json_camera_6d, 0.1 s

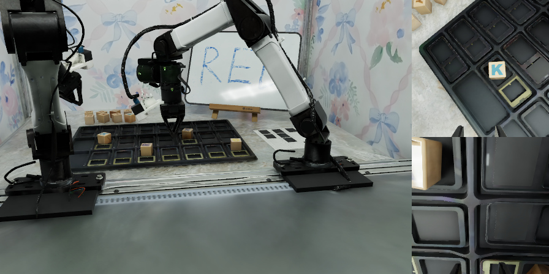R -96 -17 1036, 2 96 28, -18 -27 95, 31. L -362 -104 978, 20 56 80, 85 30 -42, 27. Camera 373, 0 -95 -32
{"right": {"position": [-0.096, -0.017, 1.036], "rotation": [-0.984, 0.066, -0.164, -0.176, -0.275, 0.945], "gripper": 0.031}, "left": {"position": [-0.362, -0.104, 0.978], "rotation": [0.480, -0.770, 0.420, 0.855, 0.302, -0.422], "gripper": 0.027}}

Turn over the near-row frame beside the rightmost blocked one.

{"right": {"position": [-0.055, -0.024, 1.013], "rotation": [-0.986, 0.051, -0.158, -0.167, -0.309, 0.936], "gripper": 0.033}, "left": {"position": [-0.362, -0.104, 0.978], "rotation": [0.480, -0.770, 0.420, 0.855, 0.302, -0.422], "gripper": 0.027}}
